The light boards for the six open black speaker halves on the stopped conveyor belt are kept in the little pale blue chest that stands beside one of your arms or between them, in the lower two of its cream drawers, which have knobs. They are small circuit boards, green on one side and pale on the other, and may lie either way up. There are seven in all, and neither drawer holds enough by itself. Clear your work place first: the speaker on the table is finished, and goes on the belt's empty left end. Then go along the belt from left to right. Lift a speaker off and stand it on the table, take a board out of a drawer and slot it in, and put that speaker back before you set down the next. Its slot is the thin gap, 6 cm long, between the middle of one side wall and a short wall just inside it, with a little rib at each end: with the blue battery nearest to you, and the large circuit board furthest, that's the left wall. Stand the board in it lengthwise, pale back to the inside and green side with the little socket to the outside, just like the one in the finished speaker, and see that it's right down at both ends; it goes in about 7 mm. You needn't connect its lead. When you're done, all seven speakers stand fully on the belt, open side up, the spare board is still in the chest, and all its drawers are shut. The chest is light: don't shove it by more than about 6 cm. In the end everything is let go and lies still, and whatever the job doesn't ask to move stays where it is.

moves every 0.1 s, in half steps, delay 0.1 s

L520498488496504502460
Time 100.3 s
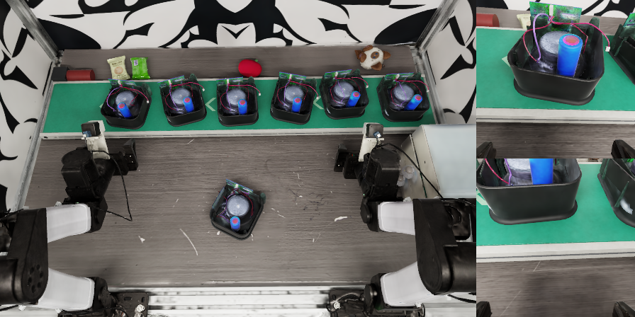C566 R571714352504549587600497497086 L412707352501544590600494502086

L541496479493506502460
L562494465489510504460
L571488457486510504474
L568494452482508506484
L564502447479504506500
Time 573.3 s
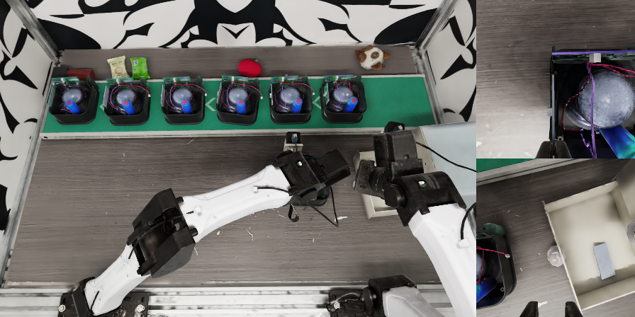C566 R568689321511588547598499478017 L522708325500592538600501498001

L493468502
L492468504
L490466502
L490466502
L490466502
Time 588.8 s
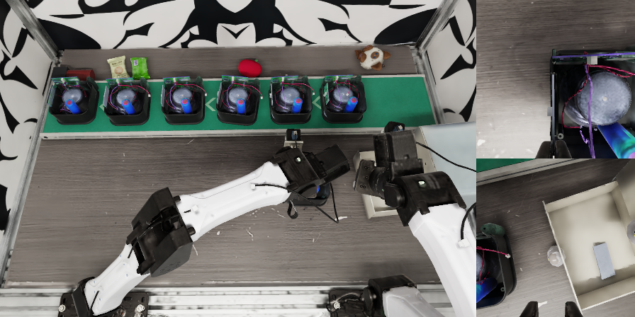C566 R568689321511588547598499478017 L522707325501593537600500497001

L503506500
L504508501
L503510503
L504512501
L504512501
L504512501
L503512503
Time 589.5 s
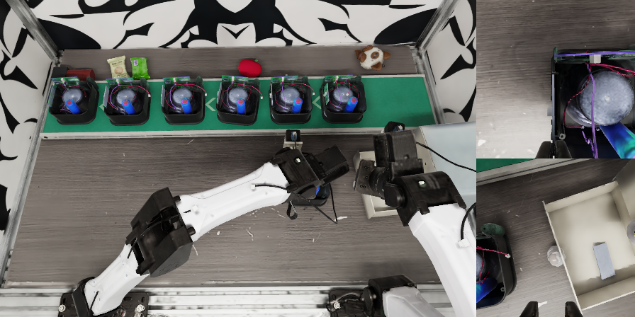C566 R568689321511588547598500478017 L522707325501593537600501497001

L504512501
L504510501
L503510500
L503510500
L501508498
L501504498
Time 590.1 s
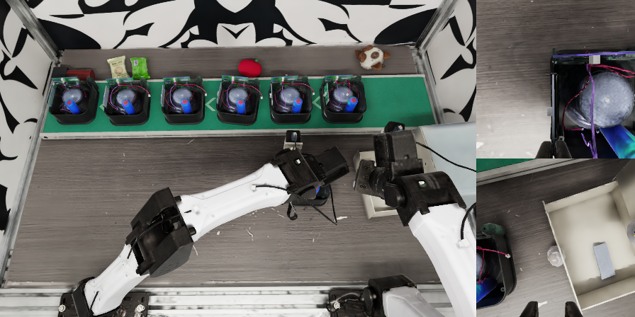C566 R568689321511588547598500478017 L522708325501593537600500497001

L501504498
L501504498
L500504500
hold
hold
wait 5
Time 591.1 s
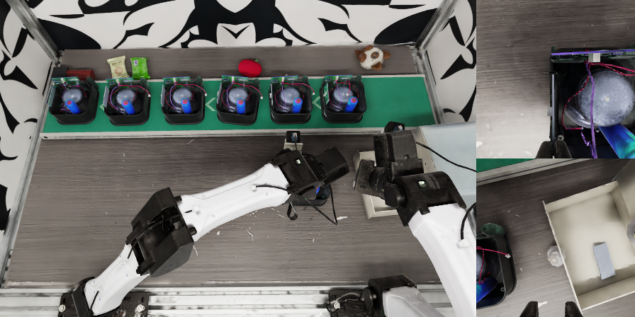C566 R568689321511588547598500478017 L522708325501593537600500497001

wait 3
L501500506
L501500508
L500500510
L500502510504500498500
L501502508
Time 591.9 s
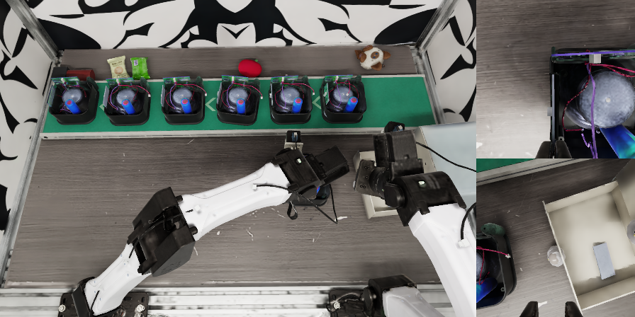C566 R568689321511588547598500478017 L522708325501593536600501497001

L499504507507500498500
L501506506508500499500
L499506504513498497500
L499506502514498499500
L497508500515498497500
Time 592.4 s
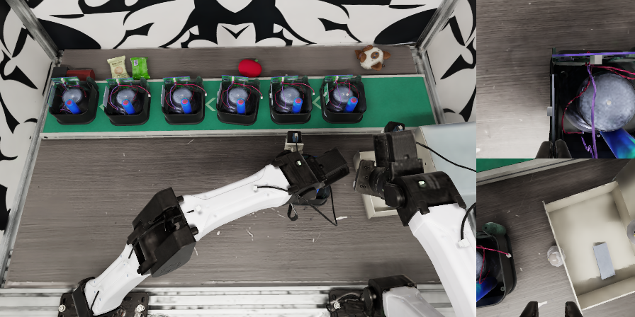C566 R568689321511588547598500478017 L522709326501592540600501496001

L498508499515498497500
L497508497515498497500
L497508497515498497500
L497508497513498497500
L497508497511496496500
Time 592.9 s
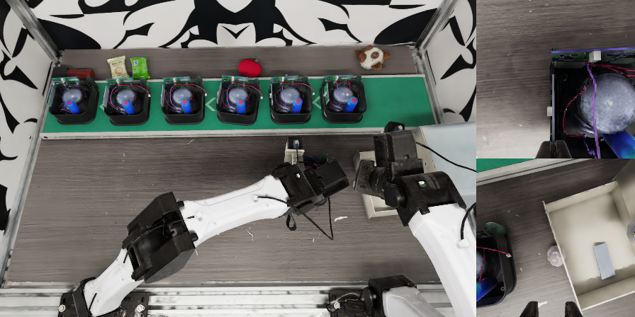C566 R568689321511588547598500478017 L522710326501587549600502495001

L497506497508496496500
L495506496507496495500
L495504496504496495500
L495504496502496494500
L495504496
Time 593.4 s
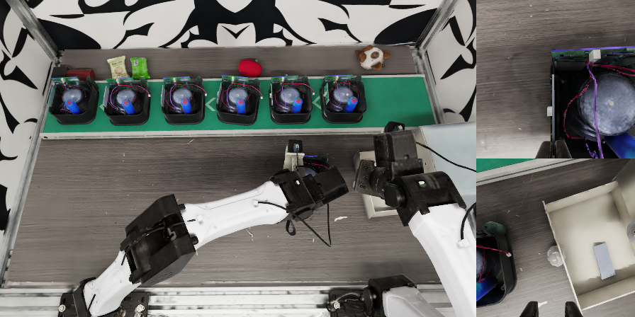C566 R568689321511588547598500478017 L522711326501585553600502495001

L495504496
L495504496
L495504496
L495504496
L495504496
L495504496500498497517
L495504496500498497517
L495502496500498497512
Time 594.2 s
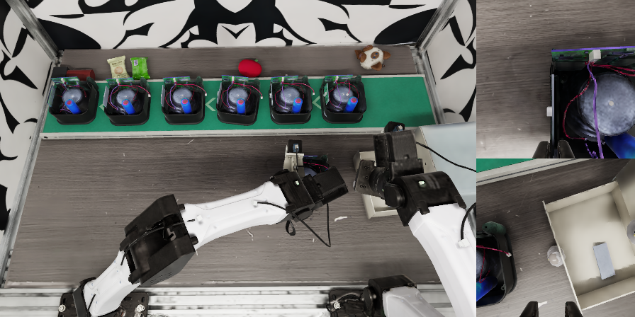C566 R568689321511588547598500478017 L522712325501585553600502495011

L497494497
L501476498
L502462501
R481512508500496500504 L489440501
R462522515500490500500 L479420501500504497500
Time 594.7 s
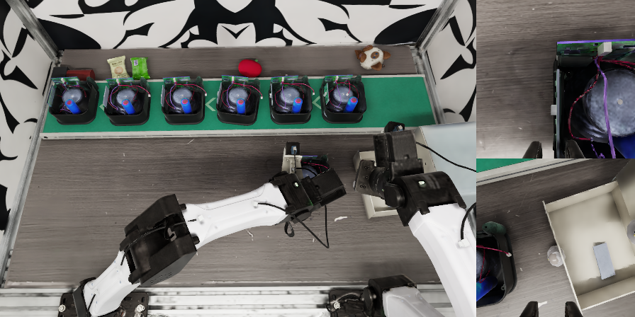C566 R568689321511588547598500478018 L521713325500585552600502496017

R444534524500484500500 L459412503500508497500
R442540527501484498500 L447418505498510499500
R450536526503488500500 L439442505496512505500
R458526525506492499500 L448464504495512506500
R469518522506494499500 L460478498495512506500
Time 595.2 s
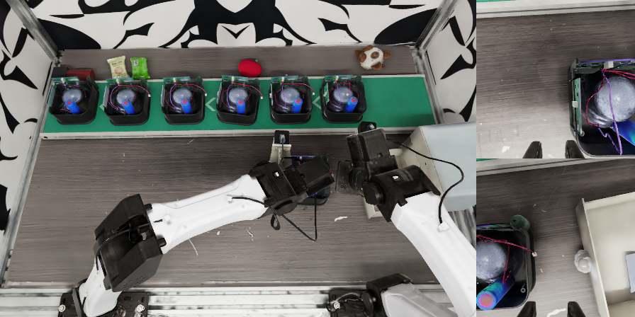C566 R557695324505588546600499490020 L514701326504586552600499494017

R474516520504496498500 L466482498495512506500
R480518515503498500500 L473478498497510503500
R483518512501498498500 L476474501499510502500
R484516510 L476474501499508502500
R485514509501498498500 L479474504499508502500
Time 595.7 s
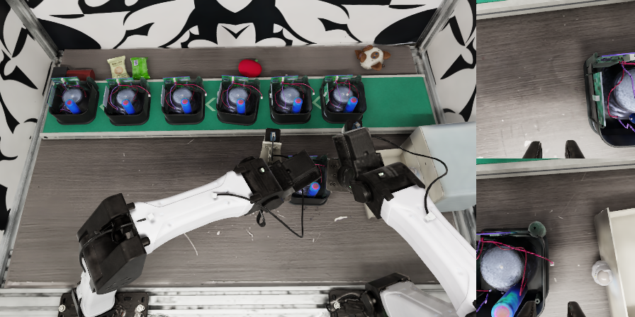C566 R552697327503588548600500495020 L509700325504587549599501490017

R485516509501498498500 L479476504499508502500
R485514509 L477478502499506502500
R491512505 L482482500
R495510503 L489482501
R500508503 L492484501
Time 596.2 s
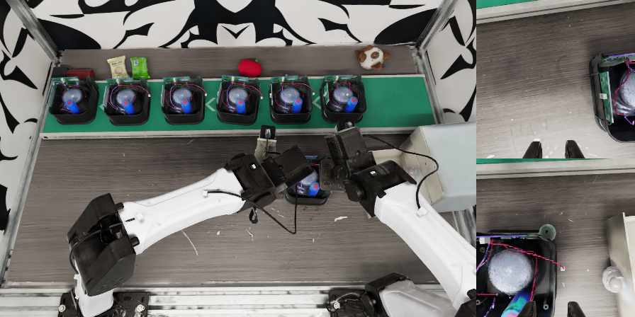C566 R550699329502588548600500497020 L506698326505588548599501488017

R502508501 L493486499
R500508500 L492486501
R500510500 L492484501
R500508500 L492486501
R501506498 L494490501
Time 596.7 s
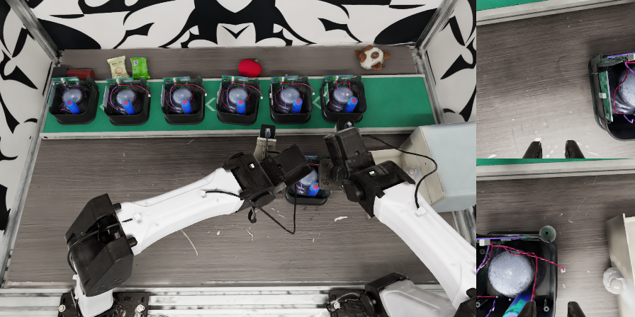C566 R549699329502587548600499497020 L506697326505588548599501487017

L497496500
L498502499
hold
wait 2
R500520497
R500538497
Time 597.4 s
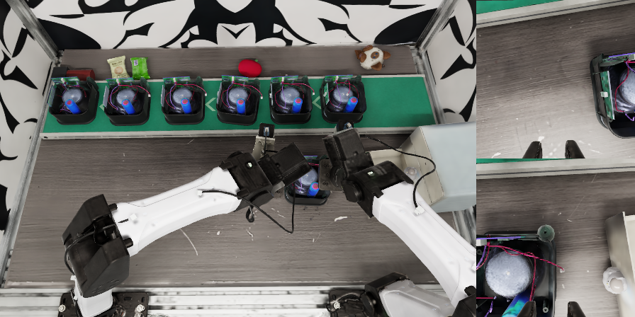C566 R550700329503587548600499496020 L505696326505588548599502486017

R501554496
R499552502
R496544507
R494530513506502502500
R494522513506502502500
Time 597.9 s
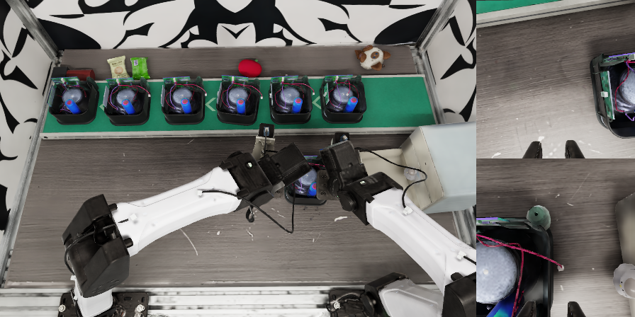C566 R550711326504589546600498496020 L505696326505588548599502486017

R494516513506500502500
R497516510
R496516507
R498514506
R499514504
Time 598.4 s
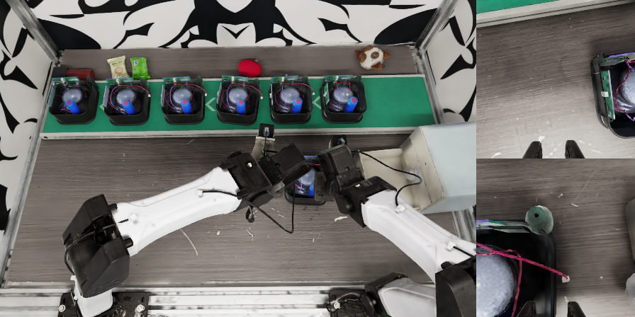C566 R550715327503588548600499496020 L505696326505588548599502486017

R499516504
R499514504
R499508504
R499502504
hold
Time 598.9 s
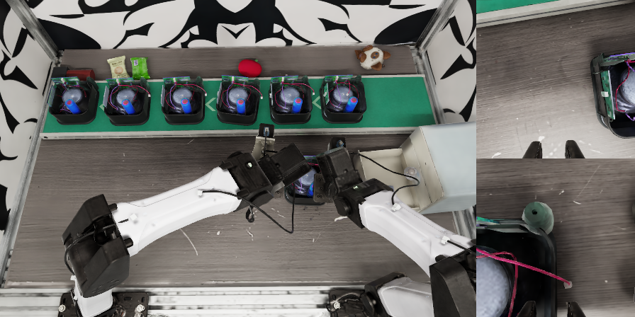C566 R550717328503588548600499496020 L505696326505588548599502486017

hold
hold
hold
R500502500500500500479
R500500500500500500479
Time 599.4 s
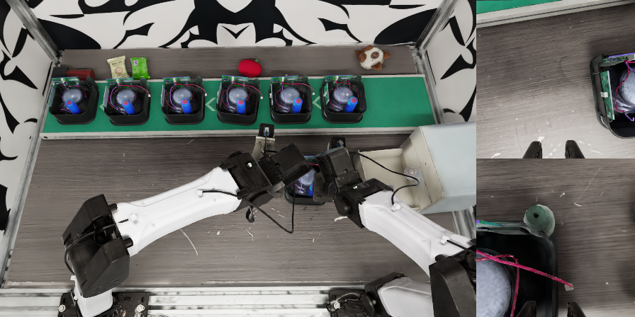C566 R550717328503587549600499496014 L505696326505588548599502486017

R500500500500500500493
hold
R500488500
R500474500
R500448500
R500422500
R505400509
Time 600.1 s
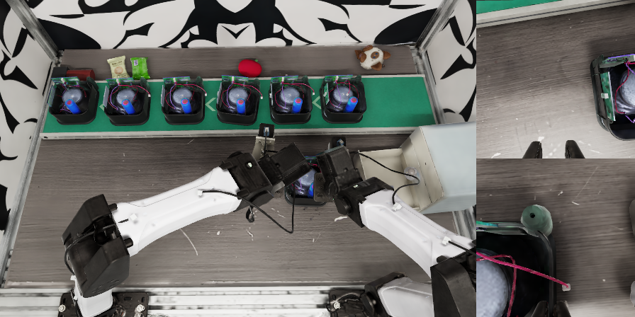C566 R550716327504589546600497496003 L505696326505588548599502486017

R509380530509500505498
R523372557512498507497
R540376571514496509498
R549394573512494507498
R545414571511490506498
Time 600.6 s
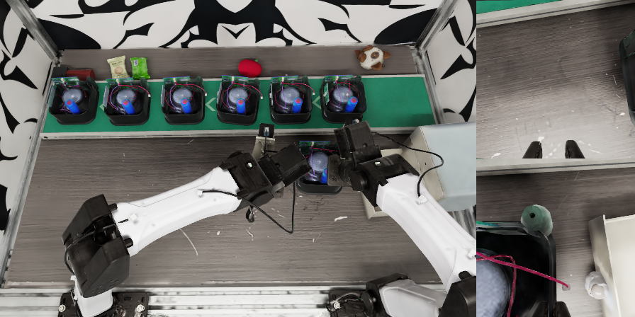C566 R557700332507589545600496493003 L505696326505588548599502486017

R540430569508486506498
R520442555509486508498
R520436561512486507498
R525428567514488509498
R533420579515488510498
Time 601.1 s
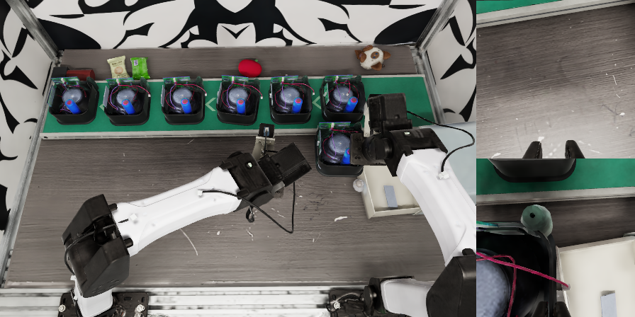C566 R567694340506591542600495496003 L505696326505588548599502486017

R527428568516490508498
R526432566518488507498
R528436564515488507498
R536432576514488509498
R529436565516490508497
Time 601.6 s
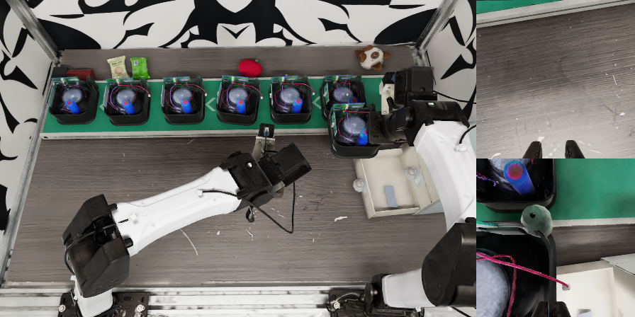C566 R576688351504591541600496498003 L505696326505588548599502486017

R532436565518490507498
R533442563515488507497
R542442575514488509498
R531446564516490508498
R534450559518490507498
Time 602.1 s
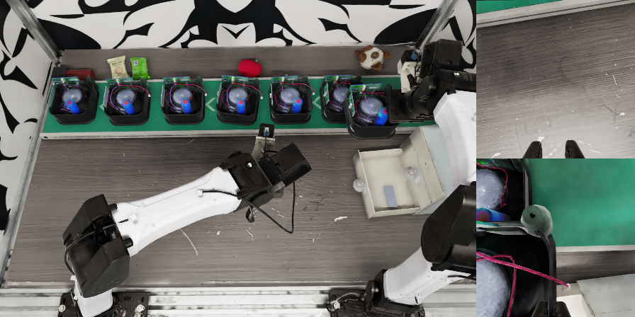C566 R587685362504591541600496499003 L505696326505588548599502486017

R536454558515490507498
R547456572516490508498
R554470576516492508498
R559482567516492508498
R553488559515492507498
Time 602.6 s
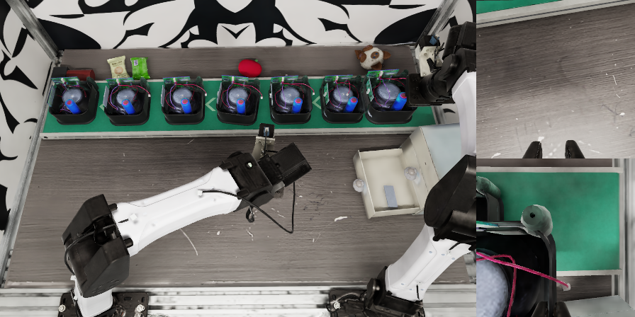C566 R599686372503591541600497500003 L505696326505588548599502486017

R545498555515492507498
R541504554518492507498
R542508555521492506498
R528488551522492505498
R533488558525494505498
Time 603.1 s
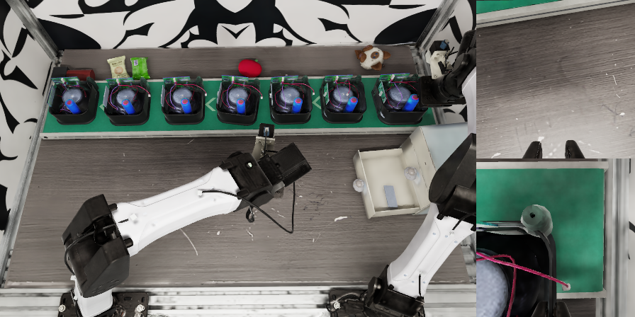C566 R610698377501593538600498500003 L505696326505588548599502486017

R531484559525494505498
R530484561525494505498
R528490554525494505498
R519490546523494503498
R511480543522494505498
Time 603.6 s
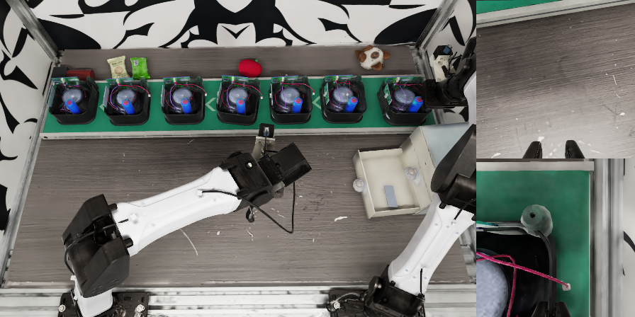C566 R617706381502592539600498500003 L505696326505588548599502486017

R503478541522494505498
R496482536521494506497
R497484532519496505498
R496488527516496505498
R495494525513496506498
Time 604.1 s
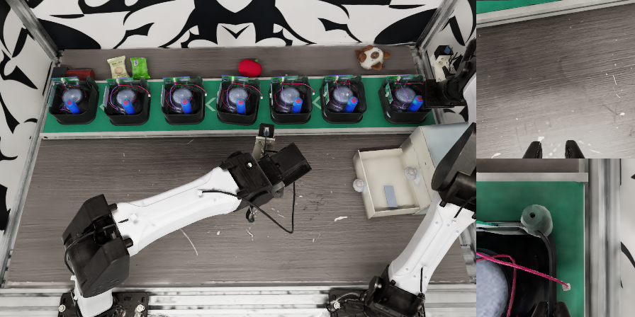C566 R618707384501591542600498501003 L505696326505588548599502486017

R496498520512496505498
R495498519511496506497
R495500516511496506498
R496504515509498505498
R495504512506498505498
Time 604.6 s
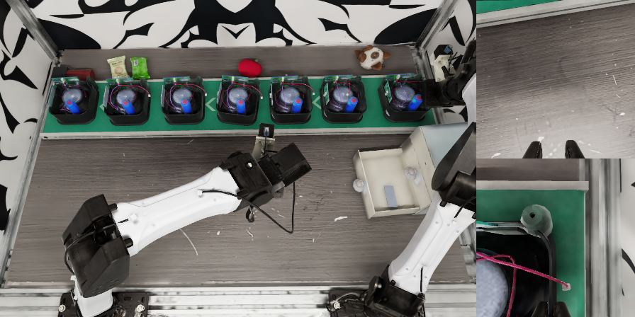C566 R618708386501589545600498502003 L505696326505588548599502486017

R498500509505498504498
R499500507
R499500507
R498500506
R499500507
R499500507
R498500506
R499498504
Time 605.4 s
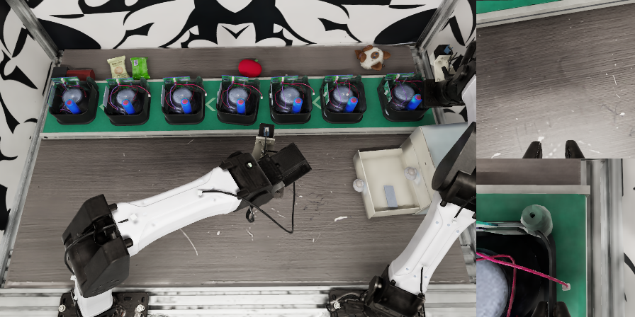C566 R618709386499588547600500502003 L505696326505588548599502486017

R497498503
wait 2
R499498502502500501515 L487500497500504500500
R499498502502500501515 L471500494499506502500
R499496502502500501511 L459496493497510500500
L460482495500510497500
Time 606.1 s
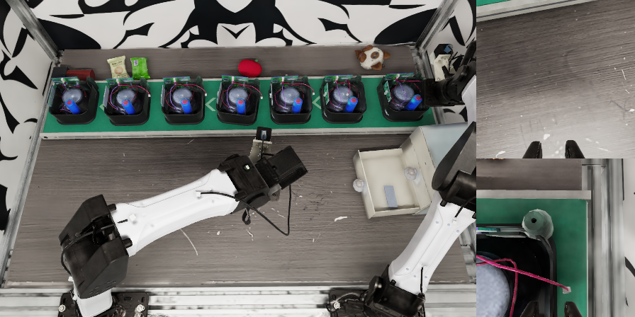C566 R618708387499587548600500503016 L502698324504589546599504485017

R501486496 L479476501502508494500
R499472494 L496480502502506494500
R499448494 L506488502501506496500
R499432494 L504494501
R496426479 L503494503
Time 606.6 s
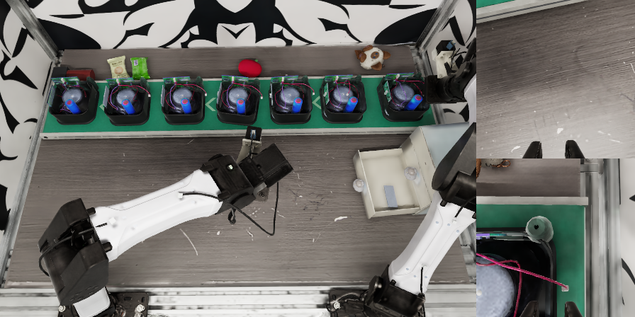C566 R618704388499587549600500503017 L498697324506589546598503482017

R489428463 L503494503
R478436435493502502500 L500494503
R472422420497504500500 L500494503
R471416419501506498500 L499494502
R461418427503516497534 L500494500
